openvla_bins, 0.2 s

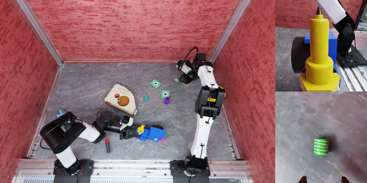R 309 -88 1058, -28 17 94, 75 -58 33, 35. L 5 210 807, 98 21 -2, -17 75 -64, 36. Camera 924, -1 -52 -85

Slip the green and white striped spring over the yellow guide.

128 128 128 128 128 129 93 128 128 128 128 128 128 0
